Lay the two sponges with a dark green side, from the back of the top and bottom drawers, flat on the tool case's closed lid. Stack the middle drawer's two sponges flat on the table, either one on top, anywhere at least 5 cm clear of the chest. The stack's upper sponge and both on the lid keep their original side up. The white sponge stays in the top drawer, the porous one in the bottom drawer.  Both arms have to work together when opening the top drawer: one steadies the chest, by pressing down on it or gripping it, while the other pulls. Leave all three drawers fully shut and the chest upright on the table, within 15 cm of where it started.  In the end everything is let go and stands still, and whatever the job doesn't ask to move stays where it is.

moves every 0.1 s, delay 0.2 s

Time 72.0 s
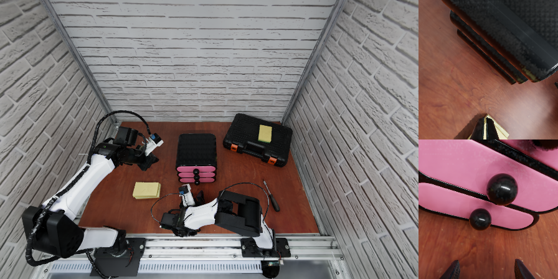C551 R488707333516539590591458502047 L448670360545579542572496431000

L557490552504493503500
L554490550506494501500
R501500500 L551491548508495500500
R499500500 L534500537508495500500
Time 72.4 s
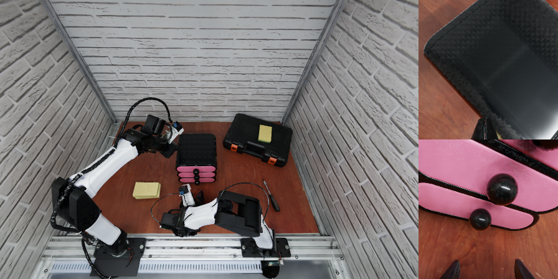C551 R488707333516539590591458502047 L470668372544580542573496431000

R498500501500499500500 L521506530509497499500
R493504510501498502500 L507509521508497499500
R488509520501497503500 L502510518507497500500
R489512530501497502500 L500511517506497500500
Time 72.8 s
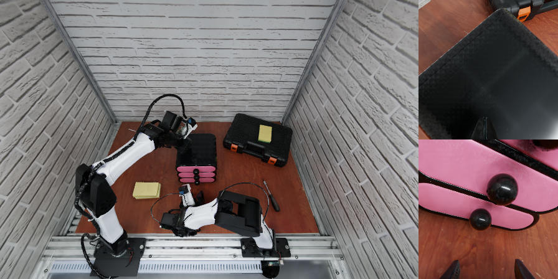C551 R487708334515539591591459503047 L479671378544579543572497431000

R491513538 L500509517506497500500
R494512535500498499500 L500510517507497500500
R495510530499497498500 L498514514505497501500
R498507521499498498500 L495517510503496502500
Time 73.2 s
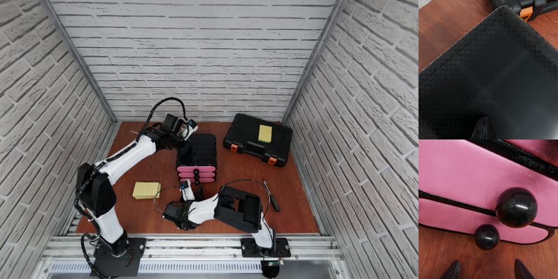C551 R487711344515539591592460502047 L480674379546577545572497431000

R502505516500500498500 L492520506500496504500
R502505510 L492520504498496505500
R501506505 L491520504498497506500
R500506503 L491520504498497506500
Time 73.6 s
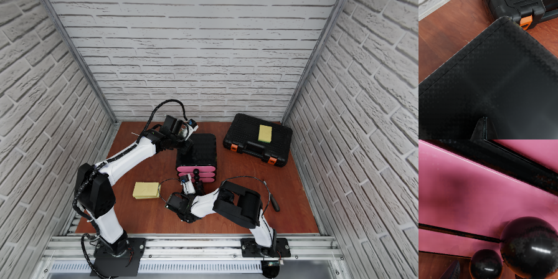C551 R487711349515539591591459502047 L481674380547574547572498431000

R500506502 L491520504498497506500
R500505501 L491520504498497506500
R500506501 L491520504498497506500
R501505501 L491520504498497506500
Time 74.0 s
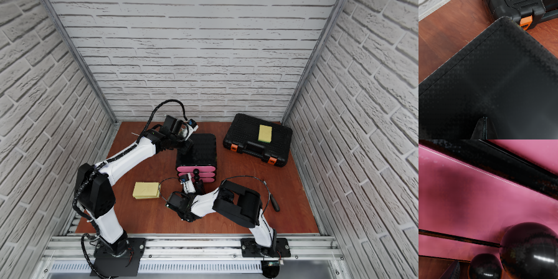C551 R487711349515539591591458503047 L481674380547574547572498431000

R501503501 L491520504498497506500
L491521504497497506500
L491520504498497506500
L491520504498497506500
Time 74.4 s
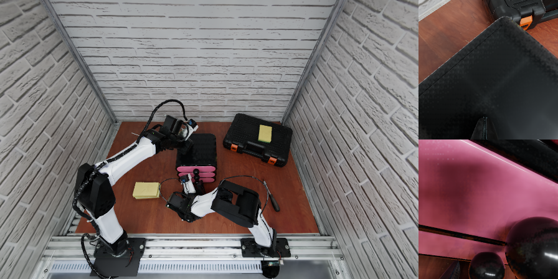C551 R488713350516539591590458503047 L481674380547574547572498431000

L493520503497497505500
L493520503497497505500
L493520502497497505500
R500500500500500500475 L493520502497497505500
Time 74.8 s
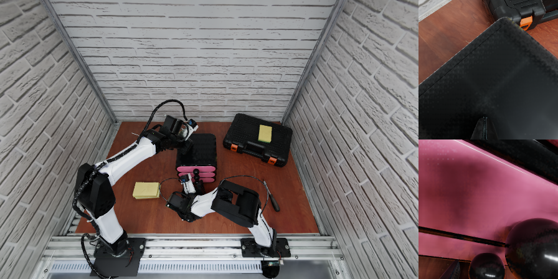C551 R487713350515539591591458503047 L481674380548574548572498431000

R500500500500500500475 L493520502497497505500
R500500500500500500486 L492520502497497506500
R500500500500500500493 L492520502497497506500
R500500500500500500493 L492520502497497506500
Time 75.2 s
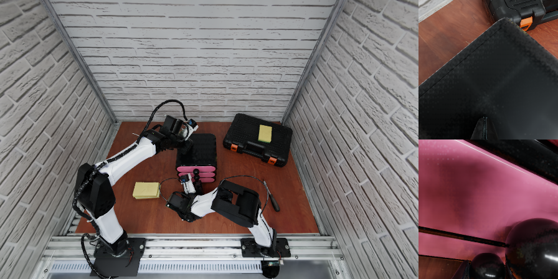C551 R487713350515539591591458503031 L481673380548574548572498431000

R500500500500500500493 L492520502497497506500
R503500494500501500490 L492520502497497506500
R506500489500502500490 L492520502497497506500
R512501470499504499490 L492520502497497506500
R519502453499506498490 L492520502496497506500
R524503440490510497490 L492520502496497506500
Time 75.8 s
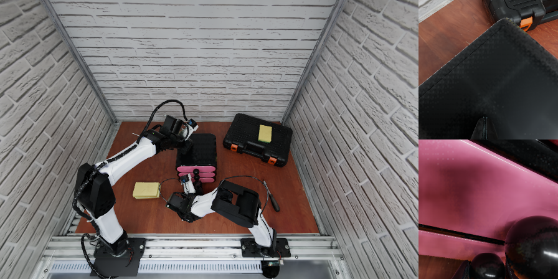C551 R487713348516539591591458502030 L481673380548573548572498431000

R529505436482514495490 L492520501496497506500
R526505439475517496490 L493519501496498505500
R523506439472518496490 L493519500496498505500
R520506439471517495490 L493519500496498505500
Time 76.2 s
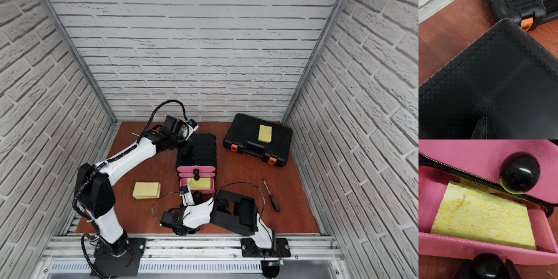C551 R488713330519548585591459502031 L481674380547573549573499431000

R518506439472517495490 L493519500496498505500
R514505447478513496490 L493519500496498505500
R511503454485509497490 L493519500496498505500
R509503464491505496490 L494519500496498505500
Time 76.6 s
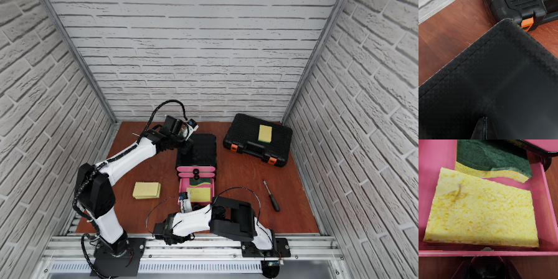C551 R487713315527566571592461502031 L481674381547573549573499431000

R508502472495503496490 L494519500496498505500
R507502482496502496490 L493519500496498505500
R506502488496502496490 L493519500496498505500
R506502491496502496514 L493519500496498505500
